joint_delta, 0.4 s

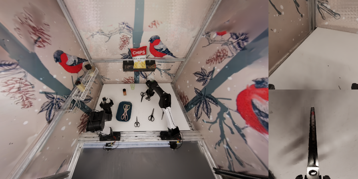R joints 21 145 139 -86 0 52, 448 -143 59, -4 0 -100, -56 -83 3, 21. L joints 7 88 13 63 -19 -4, 354 396 117, 88 43 -20, 43 -90 -3, 86. Camera -120 59 894, 64 0 -77, -1 -100 -1

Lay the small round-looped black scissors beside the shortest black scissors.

R500479490505504500479
